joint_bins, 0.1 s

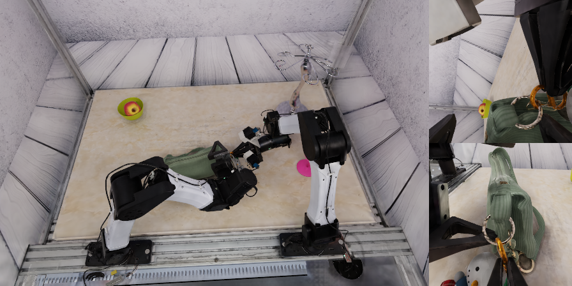R joints 10 121 67 -39 -74 -91, 314 -85 81, -17 95 -28, 99 17 -1, 3. L joints -70 115 57 21 -72 37, 291 -35 129, 98 8 -16, -13 -31 -94, 86. Camera -186 -5 892, 56 -1 -83, -4 -100 -2

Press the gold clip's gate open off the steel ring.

128 128 128 128 128 128 0 129 128 128 131 129 131 255
